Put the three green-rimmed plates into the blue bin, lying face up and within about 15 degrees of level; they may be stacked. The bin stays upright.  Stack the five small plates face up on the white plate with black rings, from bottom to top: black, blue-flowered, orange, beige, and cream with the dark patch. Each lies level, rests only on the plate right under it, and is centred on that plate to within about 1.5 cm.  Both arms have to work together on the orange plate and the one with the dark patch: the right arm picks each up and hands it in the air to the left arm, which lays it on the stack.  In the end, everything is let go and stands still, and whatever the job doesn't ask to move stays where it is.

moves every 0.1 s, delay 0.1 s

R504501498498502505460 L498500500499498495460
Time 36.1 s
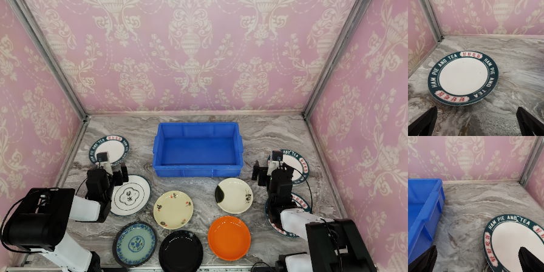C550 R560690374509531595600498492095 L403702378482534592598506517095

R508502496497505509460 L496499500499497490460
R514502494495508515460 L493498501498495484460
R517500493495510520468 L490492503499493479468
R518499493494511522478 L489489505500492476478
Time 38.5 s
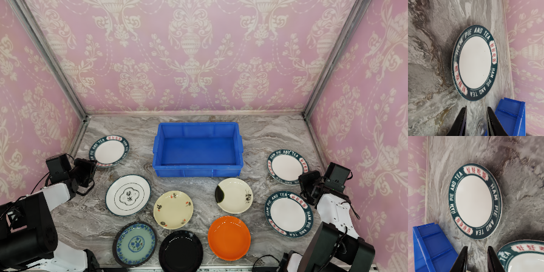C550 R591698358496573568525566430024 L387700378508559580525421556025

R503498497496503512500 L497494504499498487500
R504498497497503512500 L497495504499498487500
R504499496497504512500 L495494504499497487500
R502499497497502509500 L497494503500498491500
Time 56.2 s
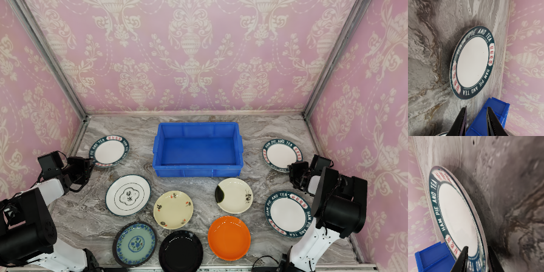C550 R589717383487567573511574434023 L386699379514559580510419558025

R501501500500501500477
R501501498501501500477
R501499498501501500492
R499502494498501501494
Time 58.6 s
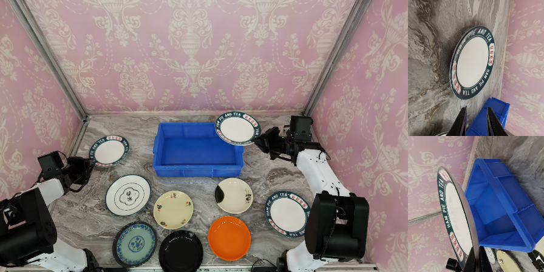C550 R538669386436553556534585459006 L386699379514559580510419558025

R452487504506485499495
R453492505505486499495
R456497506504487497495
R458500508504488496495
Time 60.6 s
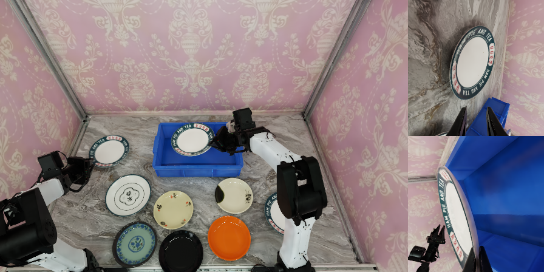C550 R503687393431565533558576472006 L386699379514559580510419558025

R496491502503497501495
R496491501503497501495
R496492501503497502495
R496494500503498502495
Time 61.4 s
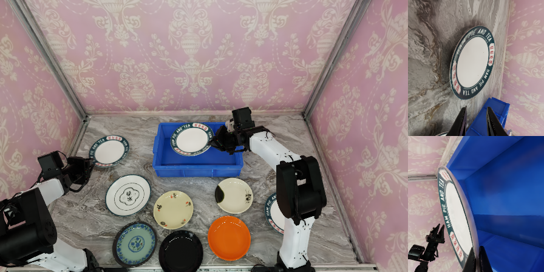C550 R503686393430564533559577475006 L386699379514559580510419558025

R499496500
R499497500
R500497500
hold
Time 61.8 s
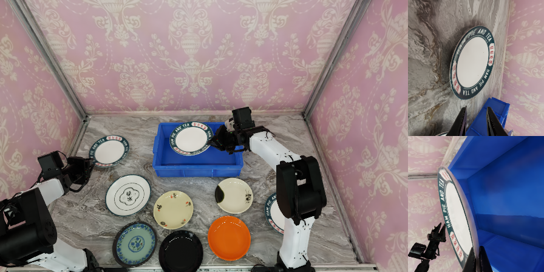C550 R502685393429563533558578476006 L386699379514559580510419558025

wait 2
R494512502500498502495 L499509502503498502500
R487525504501496504495 L498519505505497503500
R484531505501495504495 L498524505505496503500
R483547503497494499495 L501529502502495501500
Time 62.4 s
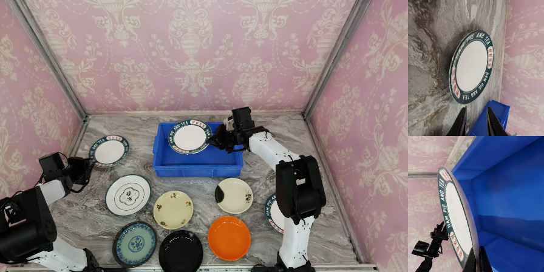C550 R499686395426559533556581481006 L384703379511557581510418556025

R483555502493493493495 L504526503502495500500
R488544502494494493495 L504517503502496500500
R490540503495495489495 L504517505500495499500
R493538502495495486495 L504517506500494498500
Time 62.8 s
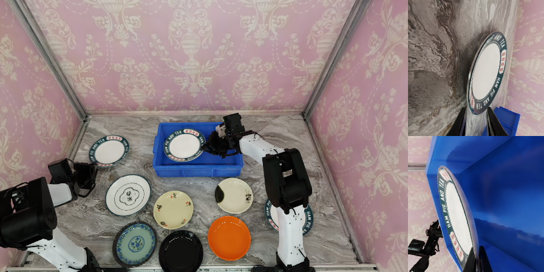C550 R494699395427564524561577481006 L385710380508557582509418557025

R496536503495496486495 L506517509499496498500
R500536499493498487495 L506516510498497497500
R506531494493500489495 L505510514
R508524494494501492495 L503503520
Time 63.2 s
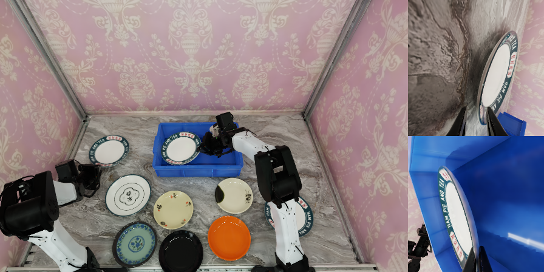C550 R491705397431570521568572483006 L387717382507560580505420560025

R505520497495501494514 L502498522
R502521498495501495509 L503498519
R503522498495501495514 L503498511
R505527495494501495506 L503499506500500499500
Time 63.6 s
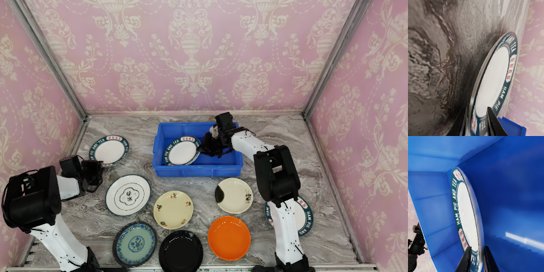C550 R491704398432570521568571484017 L387717388507559581505419559025

R513524492494501495509 L502499502500500499476
R521521490494501495506 L502500499500500499475
R526510488494499493500 L502499499500500499491
R527499484493496491500 L502497499500500499495
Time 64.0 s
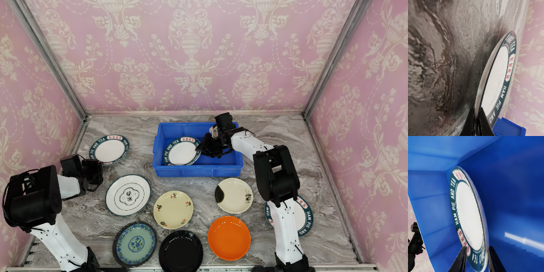C550 R493706396433572519570570484026 L387716388507559581505419558006

R527481482494494489500 L503490499500500499495
R523465480495493489500 L503483499500500499495
R521459476495492489500 L503477500
R520459462493492488500 L503463501
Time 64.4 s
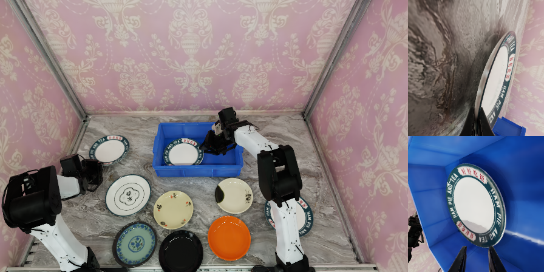C550 R495696396434574516574567491026 L387716387507560580505420560006

R519462449491493486500 L502450503
R516476440490496487500 L511443502504504499495
R514486438490498488500 L520441501505508498495
R510496438491499490500 L527445499505511497495
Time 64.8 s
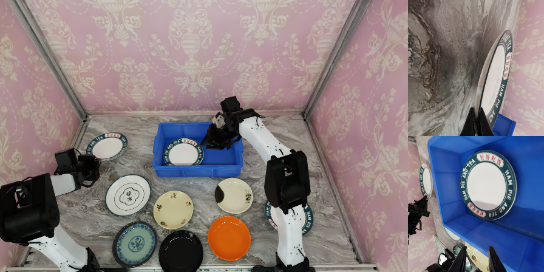C550 R497680385437576512577564497026 L388704387508560580505420560005

R510509439490501490500 L537452498505514496495
R511515443490503491500 L543455497506516496495
R511516447492505493500 L546455497506517495495
R510514464494505494500 L535462499506513496495
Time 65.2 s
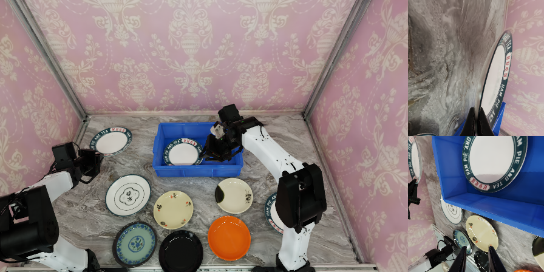C550 R497679365438578507578562497026 L399694385520559578509420559005

R510514466495506495500 L535460500508513497495
R509516465496507495500 L538459500508514497495
R510521455495508495500 L545455499509516497495
R510517466495507495500 L536458501509513497495
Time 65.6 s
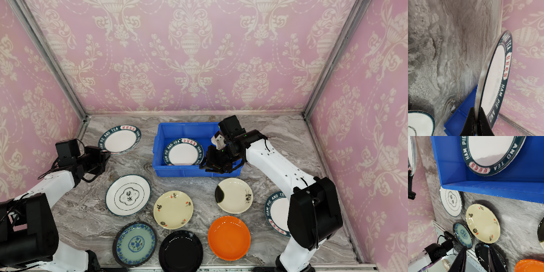C550 R497680354437577508577563495026 L409688384530558576513419557005

R509516470496508496500 L536458501510513498495
R510519469496509497500 L538459500509513498495
R511525457495510497500 L545457499509515498495
R510521468495509496500 L538460499509513498495
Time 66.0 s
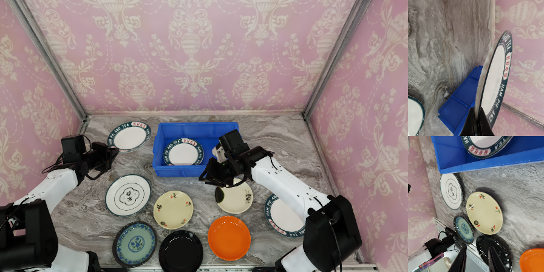C550 R497681344435576510575565493026 L417684383538556574517418554005

R509518472497510497500 L537460499509513498495
R509521473497511497500 L539461499509513498495
R511528461496511497500 L545460499509515498495
R511524473496510496500 L538463500509513498495
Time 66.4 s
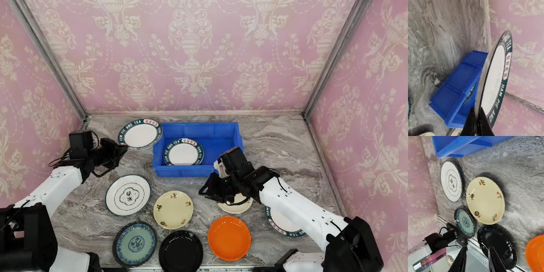C550 R497683331432573512572569490027 L430678383548554570523416549005

R511522476497511496500 L538465500509513498495
R511524475497512497500 L541467500508513499495
R512529464496512497500 L547468501508514500495
R513525476496511496500 L538472502507512500495
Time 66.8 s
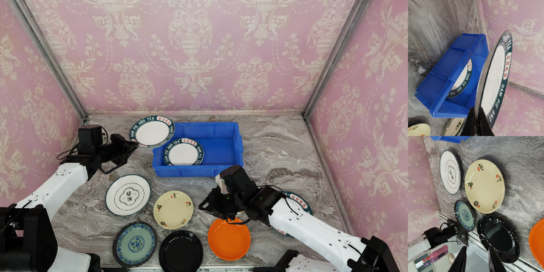C550 R497685319430570514569572488027 L442672383556551565529414542005

R511524480497512496500 L536479504506511500495
R511526478497513495500 L537485505504511501495
R512532467497513495500 L545485506504512502495
R513527479497513495500 L538483503505510501495
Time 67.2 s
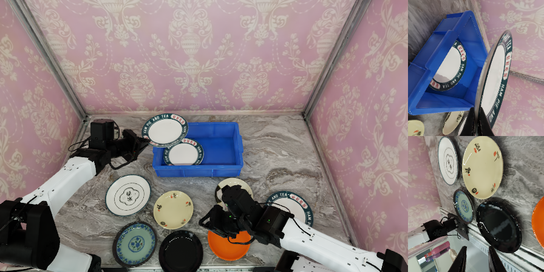C550 R497688307428568514566574487027 L454671384562552559535415539005

R514526485498515495500 L536486505505510502495
R513527484499515495500 L536490507504510503495
R514531473500514495500 L542494511504512504495
R515528486500514494500 L534493506504510503495
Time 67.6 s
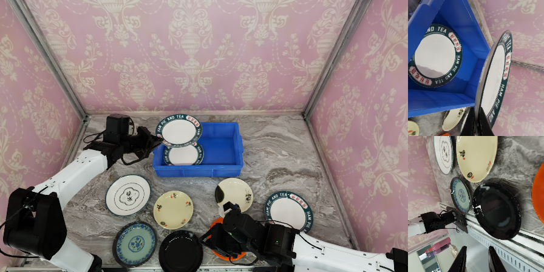C550 R497691294426566513564575485027 L465673386565555552542417535005

R515526495501516494500 L531500505503509503495
R514524501501517494500 L527504507503509503495
R513525494502514494500 L528507510503509503495
R514525497502514494500 L528508508503509503495
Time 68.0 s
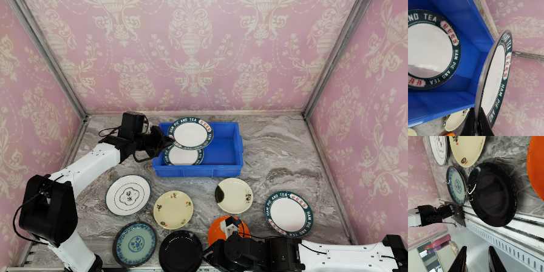C550 R498693288426566514564575481027 L471678388566559547548419533005

R513521508503514494500 L524504505503508502495
R513519515504514494500 L519499505504506501495
R512517518505512494500 L515495506504505500495
R512517516505510494500 L513494505504505500495
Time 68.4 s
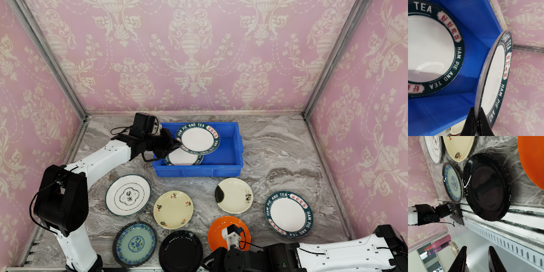C550 R498694287427566517562575477027 L476684389567562542553421532005

R512518514505508493500 L514493505504504500495
R512518513505508493500 L514494504503504500495
R510515512504507494500 L513494503503504499495
R508509509503505495500 L513494503503504499495
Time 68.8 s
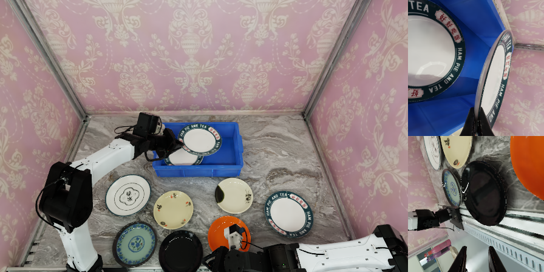C550 R500696289429567522562575476027 L478686390566563540555423531005

R506507507503503496500 L511493503503504499495
R504505504502502497500 L511490502503504499495
R503504502 L510488502504503498495
R501503501 L509487501504503498495
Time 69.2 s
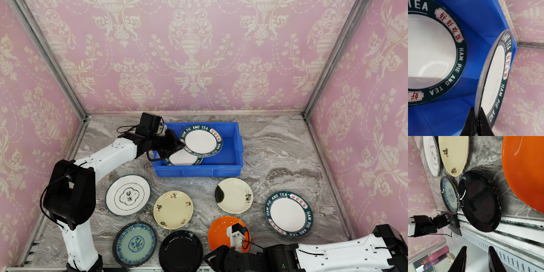C550 R501697291431568526563574476027 L478687390566564539557423530005

L508487501504502498495
L508487501503502498495
L508487501503502497495
L507488501503502497495
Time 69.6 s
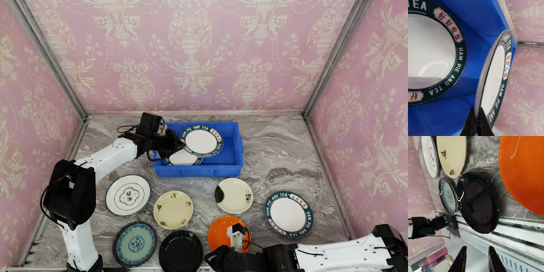C550 R501698291432568526564573476027 L479686390566564539557423529005

L505490501503502498495
L504492501502501498495
L503492501502501498495
L503494500
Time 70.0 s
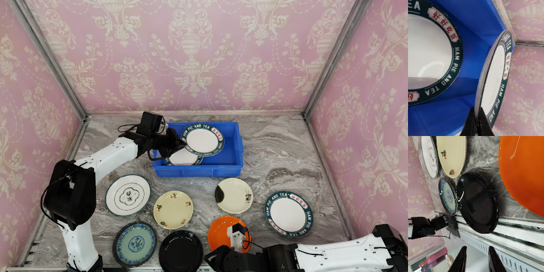C550 R501698291432568526564573476027 L480685390567563539556422528005

L502495500
L501496500
L500497500
L500497500
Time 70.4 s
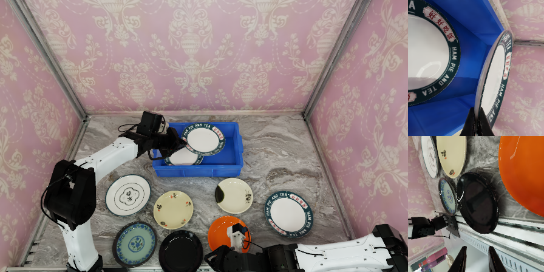C550 R501698291432568526564573476027 L480685391568562539556422527005

L500498500
hold
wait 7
L506511505502504499495
L512524510503508498495
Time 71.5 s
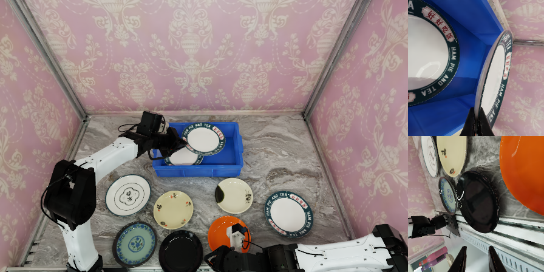C550 R501698290431568525564573476027 L481684391568561539556421527005

L514531512504509498495
L516546513502511501495
L516553512501512505495
L514542510501511505495
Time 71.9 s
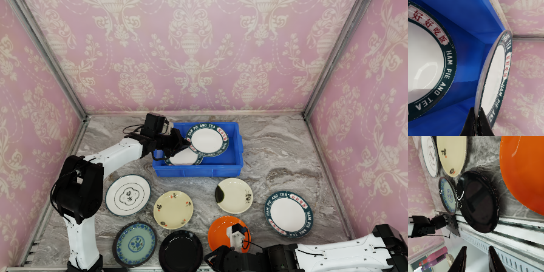C550 R501698290431568525564573476027 L485693394572560535557420519005

L514542508500512508495
L514544504498513511495
L511543501496511511495
L505545493493509511495
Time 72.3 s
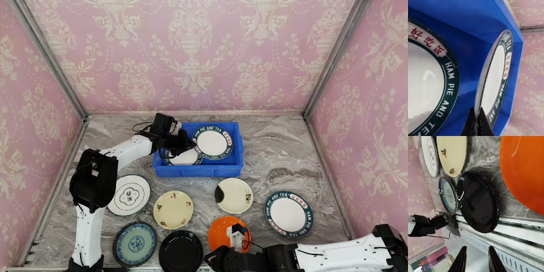C550 R501698290431568525564573476027 L491699400572562531562422509005

L498540488492506510495
L495533490493503508495
R492512499500502504500 L496526493494502506514
R483524499500504509500 L498524494494501505509
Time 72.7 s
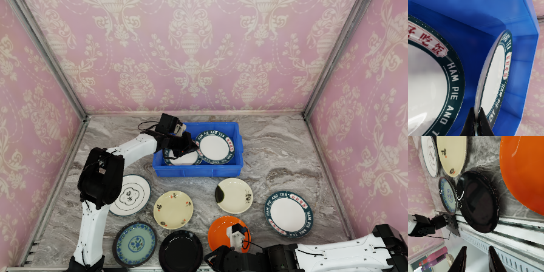C550 R500699290431568525563574476027 L491703398571565526566425508007

R484522500500505508500 L498524494494501505507
R485517501500506508500 L496528491493501505506
R482508502500507509500 L494530489492501506507
R483510503500508507500 L486528487492501506510
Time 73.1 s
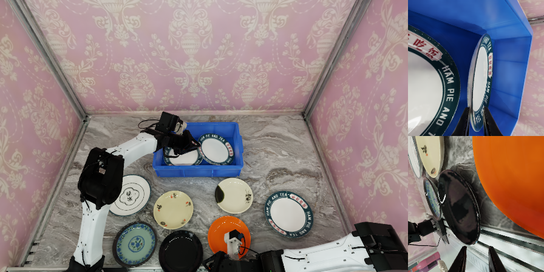C550 R498711289432568527563573474027 L492701399571564528565425506022

R486514505499508504500 L479526484492501506506
R485508507499506504500 L473517482491502507500
R483502508499504505500 L469507479490504509500
R482497508500503505500 L464492477490505510500
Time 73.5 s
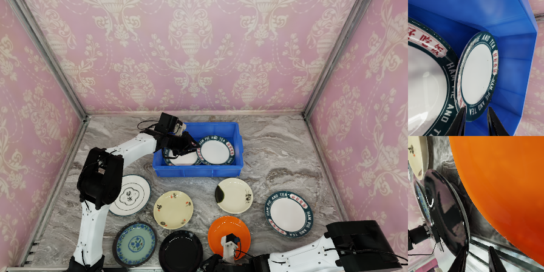C550 R496717290435570529564571472027 L489702398571566525567426506027

R483497508500502504500 L463483474490507511500
R484498506 L463479471490508511500
R487499506500500500500 L462484464489509511500
R489500504 L459492457487509511500
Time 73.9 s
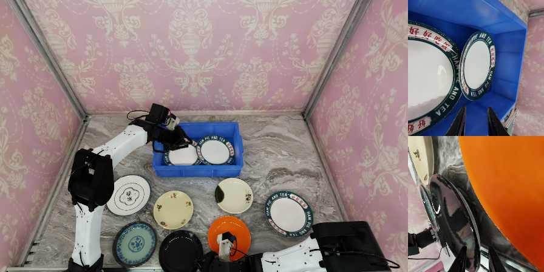C550 R492717292433567530561574470027 L480688394568570521571430501027

R492501504500500498500 L458497453486508512500
R494501502 L458501451486508511500
R497502502500500497500 L459503449487508511500
R499502501500500497500 L459506446487508510500
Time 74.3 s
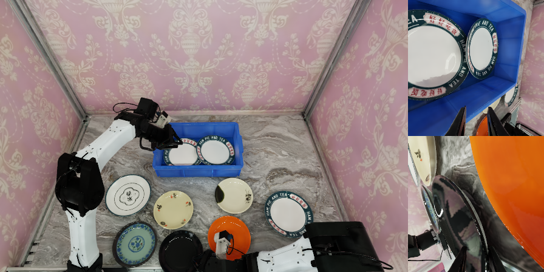C550 R490717293433567531561574471027 L470681386565574516576435497027

R501502501500500497473 L459514442485507510500
R502502500500500497473 L459521441484507509500
R503502500500500497491 L459523441484506509500
R502500500 L460524441485506508500
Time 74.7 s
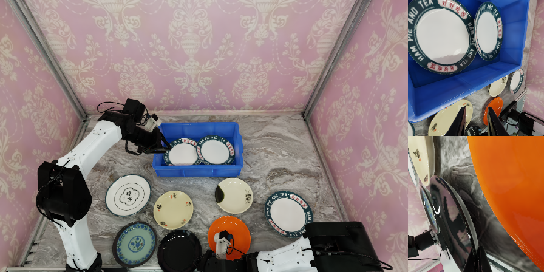C550 R491718293433568530561573471005 L460679374562578511578438494027

R502499500 L462523441485506507500
R502498500 L463523441486506506500
R501493500 L464525441486506505500
R500488500 L465526440486505505500
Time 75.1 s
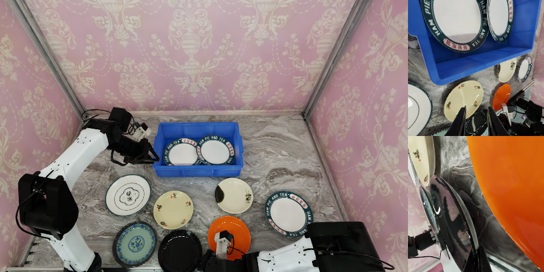C550 R491717293434569530562573471005 L452680364560580508580440492027

R499483500 L466526440485505504500
R497476500 L468526440486505503500
R494470500 L469526440486505502500
R494466501 L470526438485504502500
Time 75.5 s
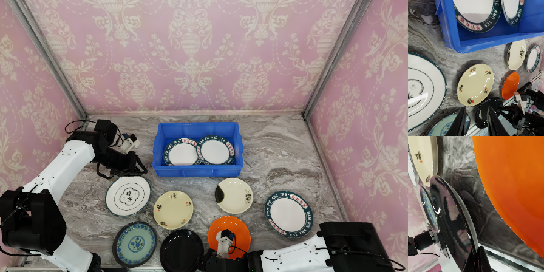C550 R492712293435570530563571470005 L441684351558581507581442490027

R491463506 L471525438485504501500
R489461512 L472525437485504500500
R487459515 L473526437485504499500
R481465521501501500496 L474526436485505498500
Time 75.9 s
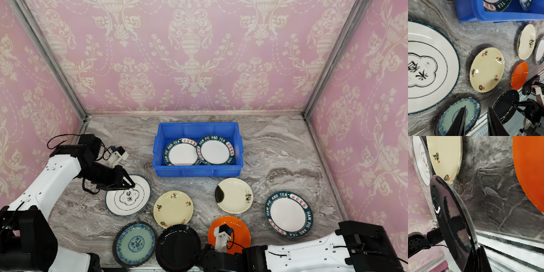C550 R489703296436570531563571470005 L432687342558581508582443489027

R476471524 L476525435485505497500
R472477528502500499496 L478523434484505497500
R469482529 L480522433484505496500
R465482528502499501496 L482521432484506495500
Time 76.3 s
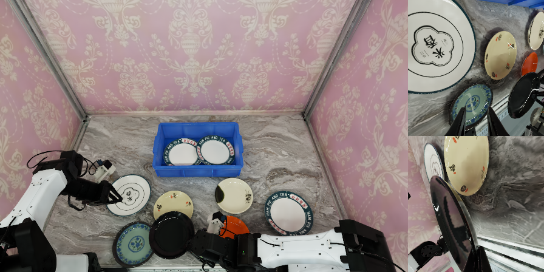C550 R483698304439572533564569468005 L423691331558581509582443489027

R463483529503499502496 L482522431484506495500
R459482530503499503496 L486520432484507494500
R456481532504500504496 L490517435484507494500
R456480531504500505496 L496513438484508493500
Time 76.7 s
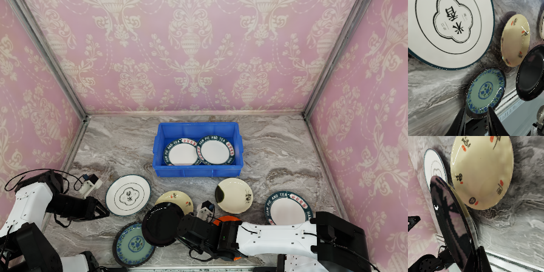C550 R473699315443575534568566468005 L412697319556582510583445490027

R456482531504500505496 L505508448483508492500
R456484532504501505496 L513504456483508491500
R457485532504501504496 L517502462483507490500
R457485533503502505496 L519501464482504489500
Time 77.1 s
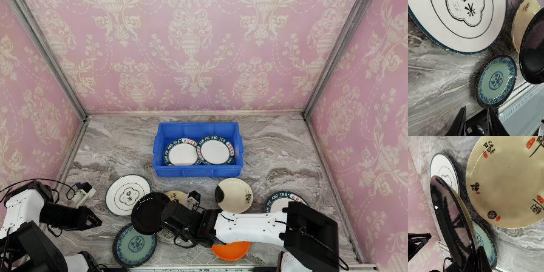C550 R463699322444575536568566468005 L409699316554583509584447486027

R457485533503502505496 L519501465482503489500
R459487532502502505496 L520501465482502489500
R460492530501501506496 L518499469483502489500
R463495527500500506496 L514496476486501491500
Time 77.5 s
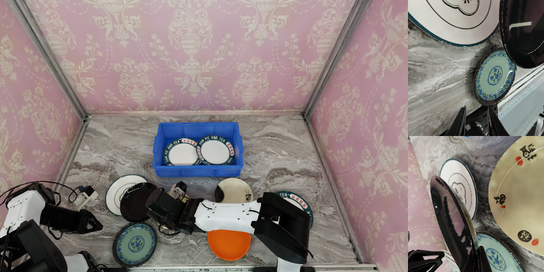C550 R452699331444573538566568467005 L411700312558582502581443487027

R467496525500500506496 L511494483490500493500
R469493522500500506496 L509494488493500495500
R472489519500500507496 L507495491495500496500
R474487516500500508496 L505496494497500497500
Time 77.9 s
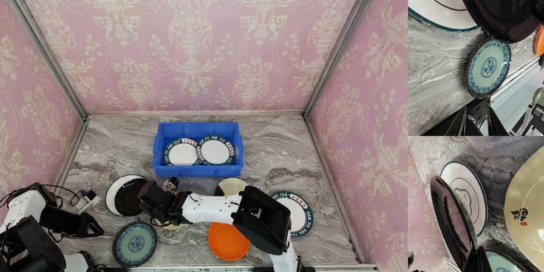C550 R444703338443574537565567465005 L414699308562579495578438491027

R478488514500500507496 L503498497
R480489513501500507496
R481488512501500507496
R482487512501500507496
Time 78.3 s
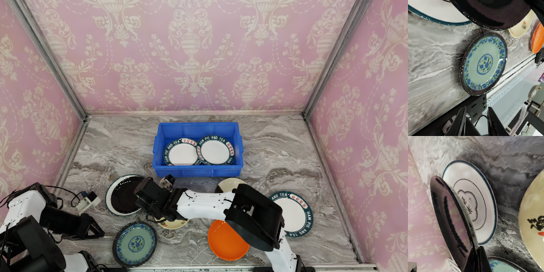C550 R441705339442574535565567465005 L414699307563578494577437492027

R481486513501500507496
R480486514501500507496
R483485512501500507496
R486485509501500506496
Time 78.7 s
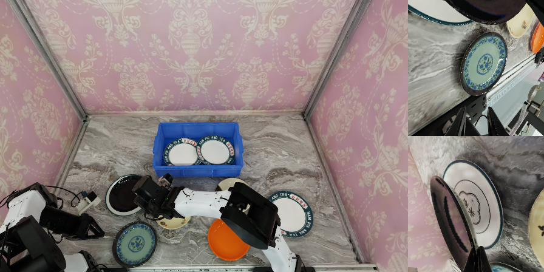C550 R439705341441573535564568464005 L414699307563578494577437492027

R488485507502500506496
R488485507502501506496
R488485507502501506496
R488485507502501506496
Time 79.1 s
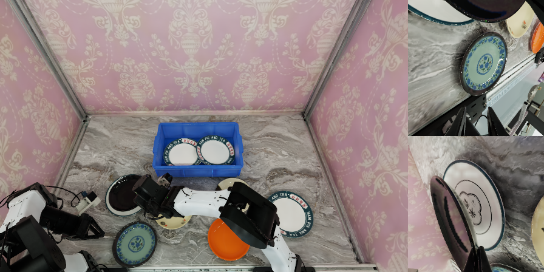C550 R439705341441573534564568464005 L414699307563578494577437492027

R489486507502501505496
R493490505501501504496
R497496503
hold
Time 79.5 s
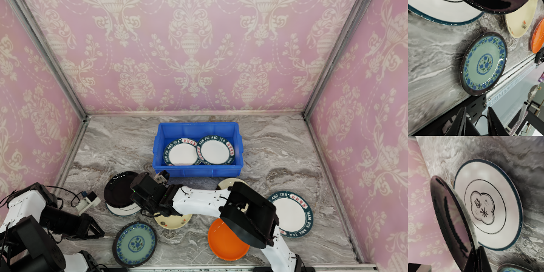C550 R436701343438569536560572465005 L414699307563578494577437492027

R501502500
hold
hold
hold
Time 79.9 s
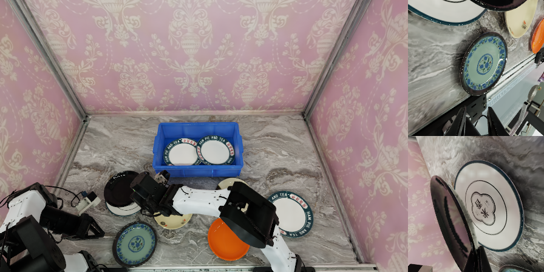C550 R436701343438569536559572465005 L414699307562578494577437492027

hold
R500512500501502501496
R499524501501504503496
R499534501501505503496
R502541501501506501496
R503533502502506501496
